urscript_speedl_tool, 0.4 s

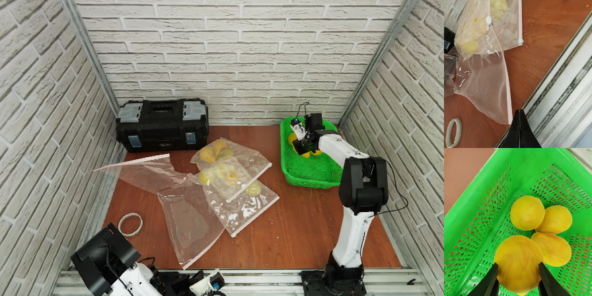R 361 786 656, 7 83 55, 90 -29 33, 43. L -68 811 143, 26 62 74, 56 53 -64, 0. Camera 883, 0 78 63, 100 0 0

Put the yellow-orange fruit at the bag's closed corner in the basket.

speedl(in_tool([0.003, 0.000, -0.004, 0.01, 0.00, 0.00]), a=5) # right
rq_move(148) # right
speedl(in_tool([0.000, 0.000, 0.000, 0.00, 0.00, 0.00]), a=5) # left
rq_move(255) # left
